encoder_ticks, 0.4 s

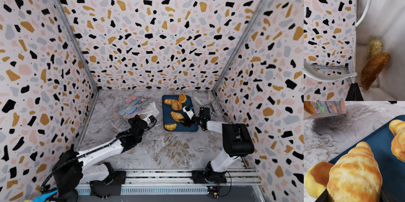R joints 1 98 43 8 -49 -25, 373 -174 86, 45 76 -47, 79 -58 -19, 58. L joints -50 68 39 2 -51 48, 310 142 215, 95 7 -29, -24 -37 -90, 2. Camera -133 64 896, 64 -2 -77, -1 -100 2
2057,3160,2543,2140,1490,1758,58,1482,2825,2489,2074,1470,2598,2

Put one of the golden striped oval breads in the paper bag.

2140,3036,2626,1946,1595,1918,51,1482,2824,2489,2073,1470,2598,0
